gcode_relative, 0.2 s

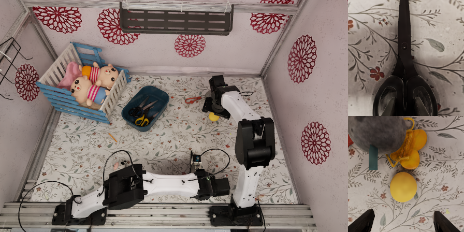R 444 -259 87, 30 -11 -95, -34 -94 0, 79. L 133 -141 17, 41 3 -91, -2 -100 -4, 20. Camera -107 -39 918, 53 -2 -85, 0 -100 2

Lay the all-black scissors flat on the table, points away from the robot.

T1 G91 G1 X0.0 Y0.0 Z0.0 A0.0 B0.0 C0.0 S78.8
T2 G91 G1 X0.0 Y0.1 Z-0.2 A0.0 B0.0 C0.0 S0.0
